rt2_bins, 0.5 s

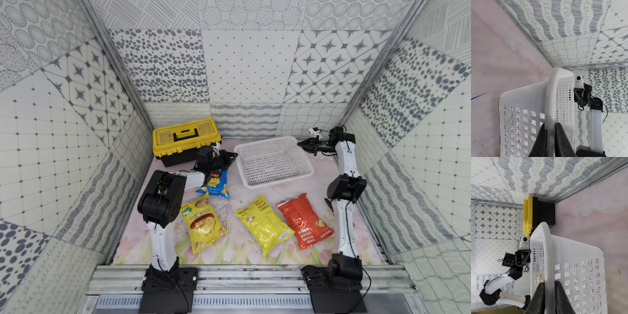R 567 -281 148, 30 93 -22, 9 -26 -96, 9. L 500 59 140, 59 -77 -24, 1 -29 96, 10. Camera -41 61 799, 63 0 -78, 0 -100 0

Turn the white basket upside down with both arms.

0 128 128 128 128 128 128 242 128 128 128 128 128 128 244
